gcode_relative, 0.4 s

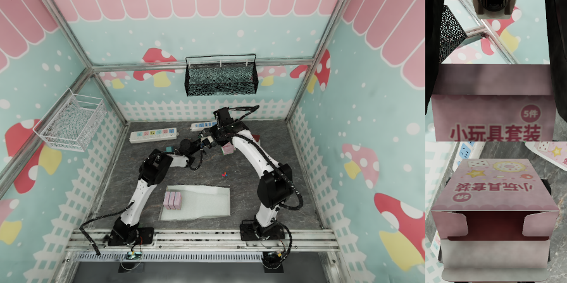R 407 -105 226, 54 30 -79, -60 -52 -61, 36. L 466 -122 182, 35 -86 36, -60 -50 -62, 65. Camera -152 -93 922, 60 0 -80, -3 -100 -2

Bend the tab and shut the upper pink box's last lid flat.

T1 G91 G1 X0.1 Y-1.4 Z0.6 A0.0 B0.0 C0.0 S36.1
T2 G91 G1 X0.0 Y0.0 Z0.0 A0.0 B0.0 C0.0 S60.7
